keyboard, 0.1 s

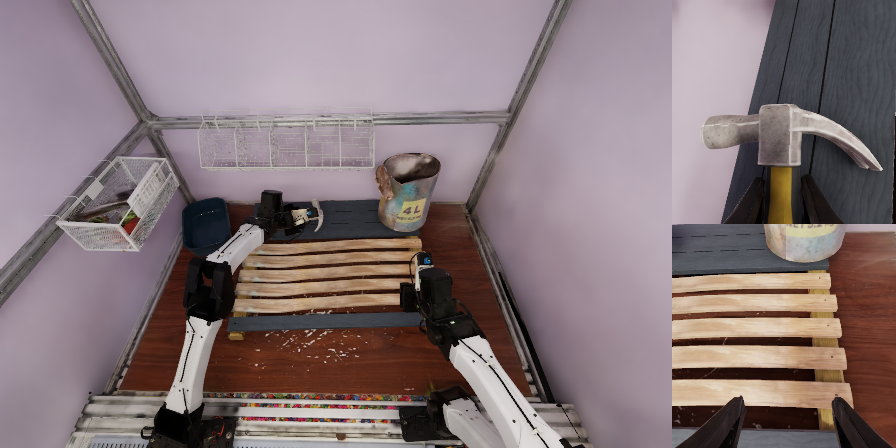R 202 726 390, -1 65 76, 100 0 2, 59. L -127 784 703, 57 56 60, 21 61 -76, 25. Camera 878, -2 76 65, 100 2 0

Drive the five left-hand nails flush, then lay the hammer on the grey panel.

L> x25
